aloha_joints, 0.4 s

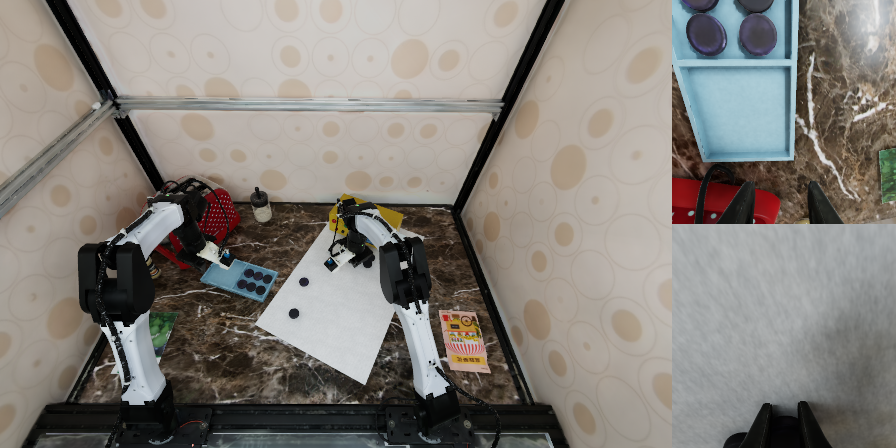R joints 19 143 122 -67 0 -109, 461 -148 16, 2 2 -100, 79 61 3, 20. L joints 1 119 100 -72 0 109, 393 304 95, -2 0 -100, -95 32 2, 36. Camera -115 -70 845, 67 -2 -74, -1 -100 2
[0.012, 2.071, 1.738, -1.255, 0.006, 1.900, 0.38, 0.330, 2.489, 2.121, -1.172, -0.009, -1.905, 0.21]

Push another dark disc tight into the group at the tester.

[0.012, 2.071, 1.738, -1.255, 0.006, 1.900, 0.38, 0.328, 2.496, 2.144, -1.221, 0.002, -1.875, 0.21]
